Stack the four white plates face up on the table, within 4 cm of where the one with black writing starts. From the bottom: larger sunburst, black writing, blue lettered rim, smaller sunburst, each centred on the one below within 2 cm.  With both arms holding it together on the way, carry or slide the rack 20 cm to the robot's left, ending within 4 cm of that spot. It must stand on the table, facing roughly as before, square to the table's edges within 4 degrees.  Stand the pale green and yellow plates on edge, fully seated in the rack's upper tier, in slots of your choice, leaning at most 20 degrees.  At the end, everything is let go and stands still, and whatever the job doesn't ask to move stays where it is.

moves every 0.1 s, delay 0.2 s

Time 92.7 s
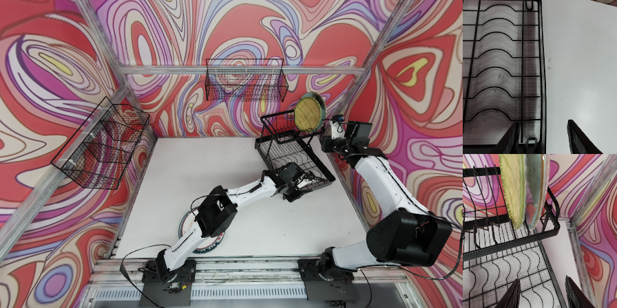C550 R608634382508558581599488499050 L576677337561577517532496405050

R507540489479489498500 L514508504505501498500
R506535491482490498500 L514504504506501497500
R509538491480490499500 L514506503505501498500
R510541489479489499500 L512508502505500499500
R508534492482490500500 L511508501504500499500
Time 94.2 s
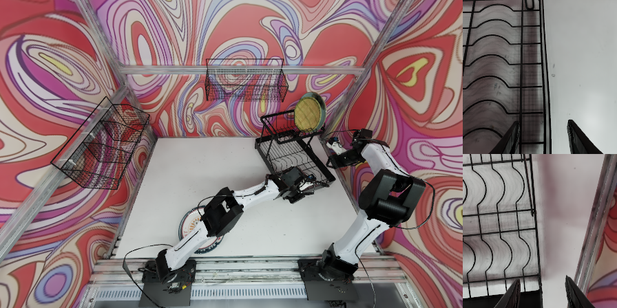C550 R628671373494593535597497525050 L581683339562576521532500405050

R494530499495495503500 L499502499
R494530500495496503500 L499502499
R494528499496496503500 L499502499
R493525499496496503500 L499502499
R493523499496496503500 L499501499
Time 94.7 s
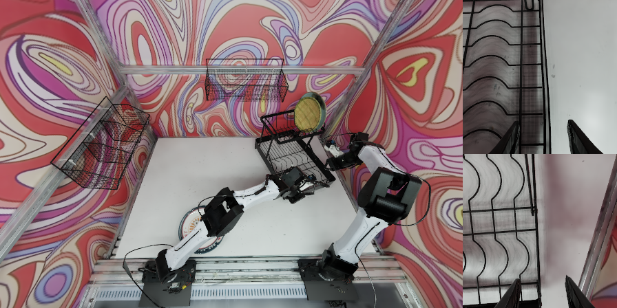C550 R628677374492594534596498527050 L581683339562576521532500405050

R493522499496496503500 L499502499
R492523498496496503500 L499501500
R492524497496496503500 L499502499
R492523497496497503500
R493520497496497503500 L499501499
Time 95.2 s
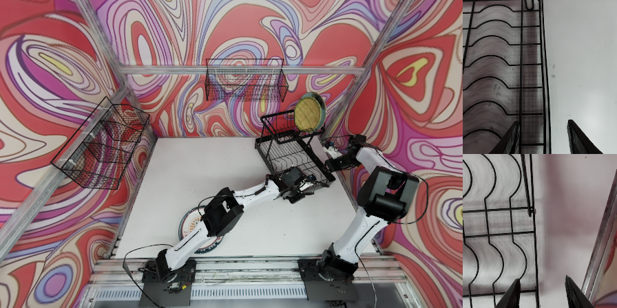C550 R628680375493594535596497528050 L581683339562576521532500405050

R493517497495497503500 L499501500
R493515497495497503500 L499502499
R493515496495497503500
R493514496495497503500
R493510497496497503500 L499502500
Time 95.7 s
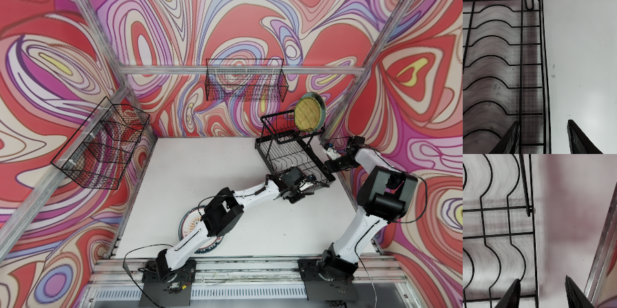C550 R628683375492594534596498528050 L581683339562576521532500405050

R494505498498497502500 L499501500
R496500500 L499501499
R498497501
R499497501
R500497501
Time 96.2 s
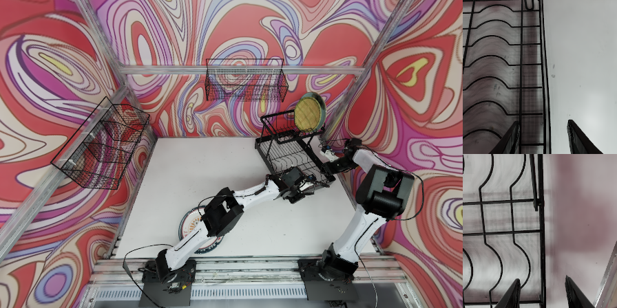C550 R626686373489595530595502530050 L581683339562576521532500405050

R500497501
R501497501
R501497501
R501497501
R501498501
R501498501
R501498501
R501498501
R502499500500501500477 L500501499500500500477
R502501499500501500477 L500500499500501500477
R502501498500501500460 L500500498500501500460
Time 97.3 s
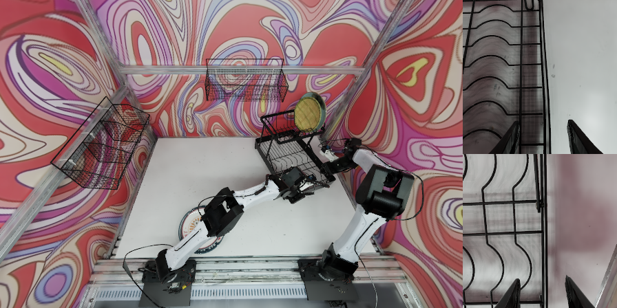C550 R626686374489595531595502530045 L581683339562576521532500405045

R502501498500501500472 L500499498499501500471
R502501498500501500489 L501499499500500500489
R500502497 L498500503
R500501497 L498500503
R500502497 L498500503
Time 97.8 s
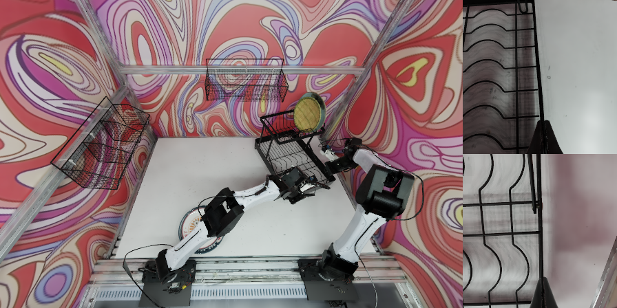C550 R627686374489594531595501530003 L582683338563575519529501404003

R500494498501500501498 L498492503
R499487498503500502498 L498484503
R496481498504500502498 L495479503
R494476497505501502498 L493472503499498500498
R487476496505502502498 L485473503500500500498
R482476496505503502498 L478473503
R473476494505505502498 L467473502500503498498
R465476495505506502498 L458473504500504498498
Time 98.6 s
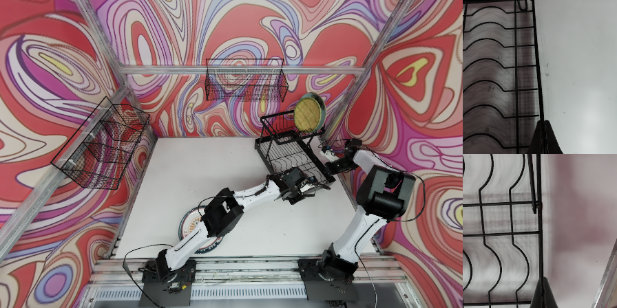C550 R626686372490594531596501529003 L581683337562576518527501404003

R460477496506507501497 L452474506500505498498
R458478497507508501497 L450475508501505497498
R463479499507507502498 L457476509501504497498
R463479501507506502498 L457476510501504497498
R462480502507506502498 L457476511501504497498
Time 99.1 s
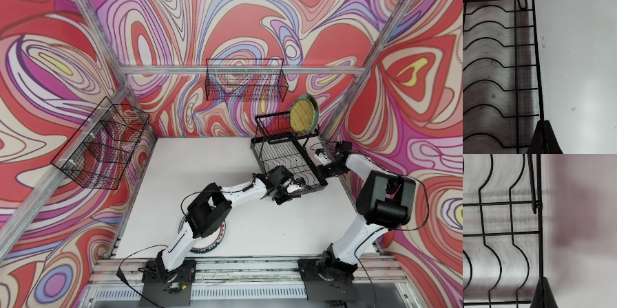C550 R613685366493595530598501521003 L566682335563577512519499402003

R460480501508506501498 L454477511502504496498
R457480501508506501497 L452477511502504496498
R457480502508506501498 L452477511501504496498
R460480504509506501498 L454476512501503496498
R459480504509506501498 L454476513501504496498
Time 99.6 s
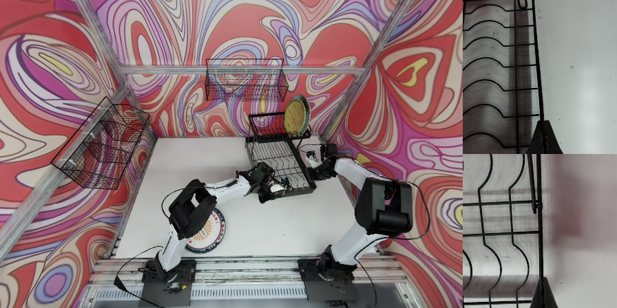C550 R599685362496595530599501512003 L549682335563577505510499400003

R458480504509506500498 L453477513501504496498
R464480506509505500498 L460476513501502495498
R464480507509505500498 L461477513502502495498
R465480507509504500498 L461477513502501495498
R468482507509504499497 L464479513502501495498
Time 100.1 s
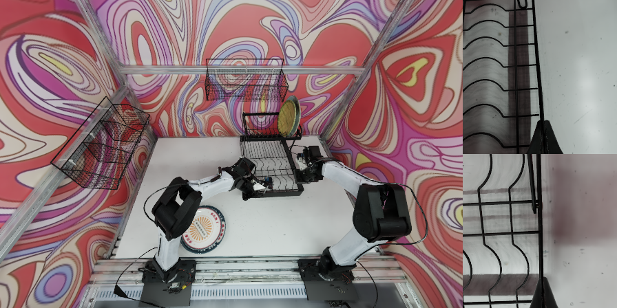C550 R585685359499596529600501502003 L532681337563578499500499400003

R472484508509504499498 L469480512501501495498
R484490508508502499497 L481486511501499495498
R493495508506501499498 L491493510501498495498
R499500506505499499498 L499497509501496495498
R502503503503499499498 L502500509501496495498
